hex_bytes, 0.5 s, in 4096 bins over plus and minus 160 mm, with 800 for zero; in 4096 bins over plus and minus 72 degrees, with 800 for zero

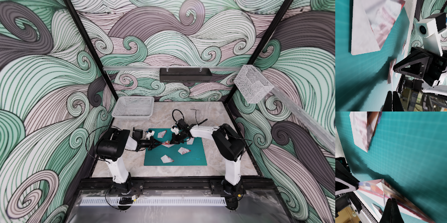R 26 777 336, -63 77 -12, 76 64 11, 0. L -55 765 326, 93 33 14, 32 -94 9, 1. Camera 800, 0 76 65, 100 0 0

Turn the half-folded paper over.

7F884A762800800800FFF80882C7EC806803806FFF
